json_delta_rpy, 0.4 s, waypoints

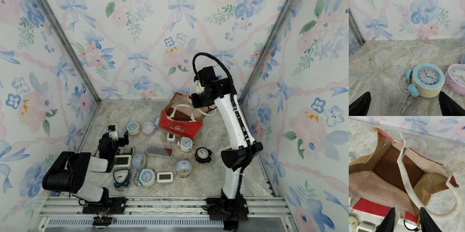R 408 -157 330, 49 18 -85, 27 -96 -5, 35. L 376 298 105, 96 3 -27, 2 -100 -4, 92. Camera -120 -42 884, 63 0 -78, 0 -100 0

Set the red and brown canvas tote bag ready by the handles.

{"right": {"position": {"x": 36.4, "y": -9.1, "z": -2.3}, "rotation": {"roll": -10.4, "pitch": -6.5, "yaw": 18.2}, "grip": 0.39}}
